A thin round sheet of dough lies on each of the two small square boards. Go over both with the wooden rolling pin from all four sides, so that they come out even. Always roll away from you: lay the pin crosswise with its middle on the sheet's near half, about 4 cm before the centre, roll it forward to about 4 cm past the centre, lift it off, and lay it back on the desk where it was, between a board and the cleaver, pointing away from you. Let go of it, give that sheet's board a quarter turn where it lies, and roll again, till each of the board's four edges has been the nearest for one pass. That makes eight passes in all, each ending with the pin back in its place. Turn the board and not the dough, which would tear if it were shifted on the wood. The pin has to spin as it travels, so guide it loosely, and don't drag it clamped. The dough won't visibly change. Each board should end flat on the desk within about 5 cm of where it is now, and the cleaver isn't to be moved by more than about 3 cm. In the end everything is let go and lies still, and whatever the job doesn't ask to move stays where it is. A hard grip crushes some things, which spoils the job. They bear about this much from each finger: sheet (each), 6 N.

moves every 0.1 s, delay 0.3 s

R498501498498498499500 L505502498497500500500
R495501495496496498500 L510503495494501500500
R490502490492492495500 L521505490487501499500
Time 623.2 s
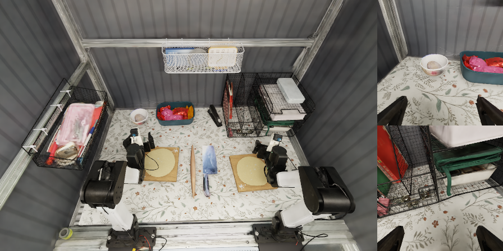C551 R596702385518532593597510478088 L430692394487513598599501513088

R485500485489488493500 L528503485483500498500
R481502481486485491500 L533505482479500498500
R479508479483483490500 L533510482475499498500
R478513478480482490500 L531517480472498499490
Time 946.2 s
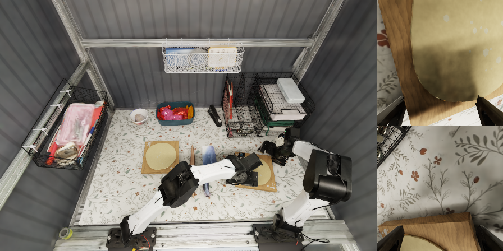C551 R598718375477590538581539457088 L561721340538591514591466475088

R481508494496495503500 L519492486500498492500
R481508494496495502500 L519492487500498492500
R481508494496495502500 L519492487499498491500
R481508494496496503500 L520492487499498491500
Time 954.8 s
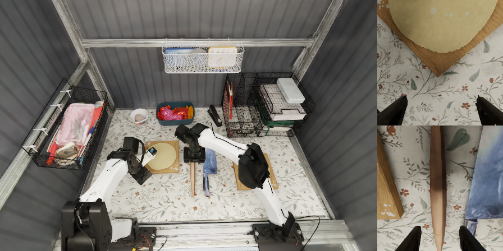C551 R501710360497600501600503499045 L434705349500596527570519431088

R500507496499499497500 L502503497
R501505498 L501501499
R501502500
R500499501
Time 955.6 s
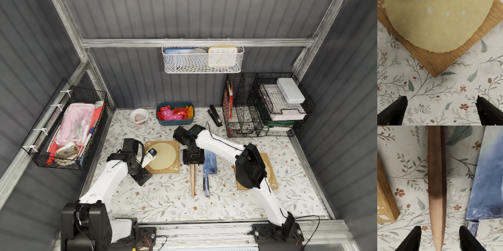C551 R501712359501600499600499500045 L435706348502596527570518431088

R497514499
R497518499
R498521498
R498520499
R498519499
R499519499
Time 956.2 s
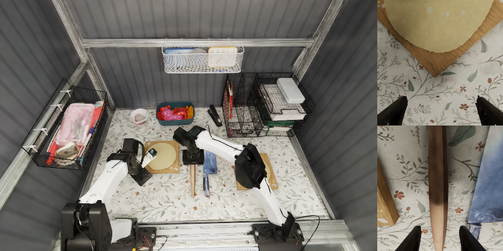C551 R500714359500600500600500500045 L435706348502596527570518431088

R500519498
R501520498
R501520498
R501517498
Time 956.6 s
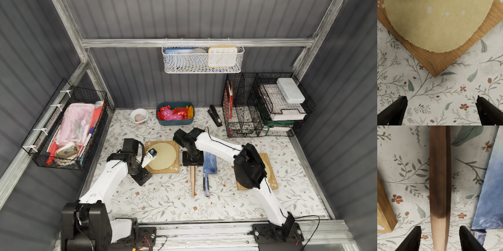C551 R500717359500600500600500500045 L435706348502596527570518431088

R500514499
R501511498
R501510498
R502510498
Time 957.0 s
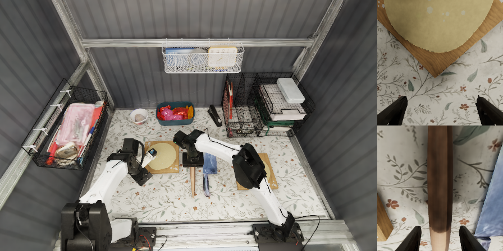C551 R500720359500600500600500500045 L435706348502596527570518431088

R502510497
R502509497
R501506498
R500503499
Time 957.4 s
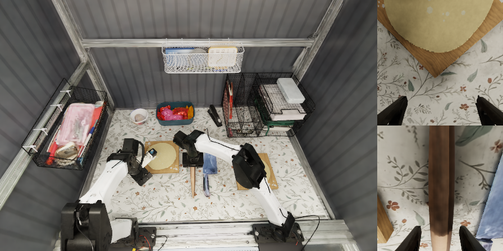C551 R500720359500600500600500500045 L435706348502596527570518431088

R499500500
hold
hold
hold
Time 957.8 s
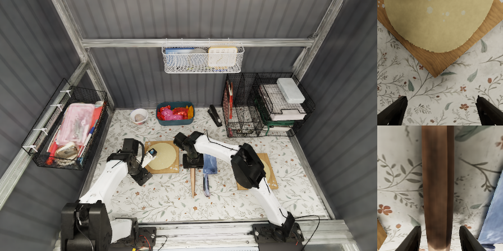C551 R500723359500600500600499500045 L435706348502596527570518431088

R500499500500500500474
R500499500500500500474
R500499500500500500486
R500499500500500500492
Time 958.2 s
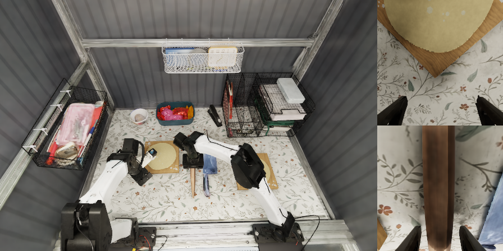C551 R500723359500600500600500500039 L435706348502596527570518431088

R500499500500500500492
R500499500500500500493
R500493500
R500487500
R506473499500497500490
R511459499501493500490
R523457498502486500490
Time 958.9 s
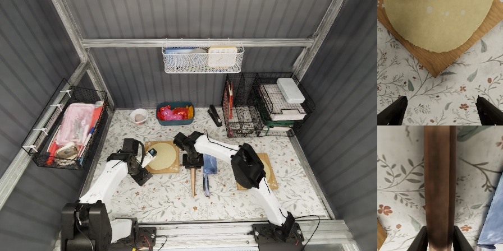C551 R500723359501600499600499500027 L435706348502596527570518431088

R533453498504479501490
R529458499505481502490
R535468501505479502490
R538480502505476501490
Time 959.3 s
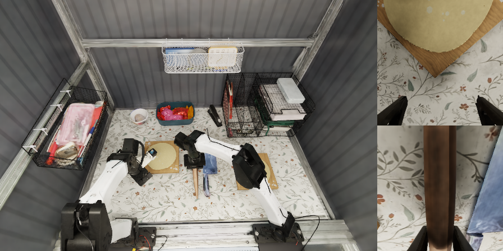C551 R504719356504600497600496507027 L435706348502596527570518431088

R531488501504481500490
R530486504506478501490
R529484506507475504490
R524483505507480504490
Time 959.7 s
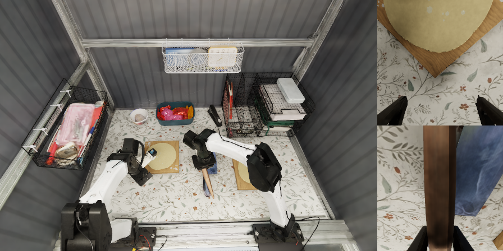C551 R516713353506600498596495526027 L435706348502596527570518431088

R529482507507478503490
R530483508508475503490
R525487504506480503490
R529486504506478502490
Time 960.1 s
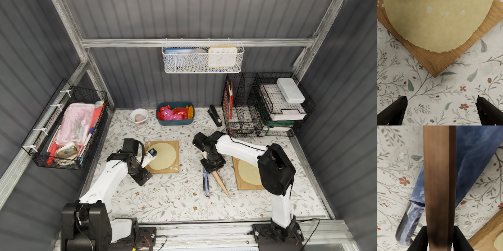C551 R526713352507600500590493544027 L435706348502596527570518431088

R530486505507475503490
R525488504506479502490
R529487504506478502490
R530488505507475502490
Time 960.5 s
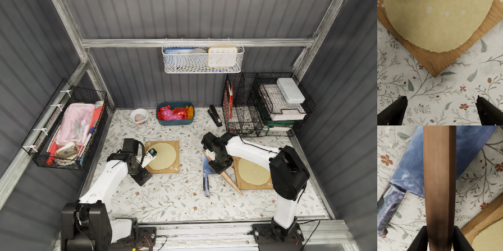C551 R535712351507600503579493560027 L435706348502596527570518431088

R525490502505479502490
R529488502506477501490
R530489503507474502490
R525491502505479502490
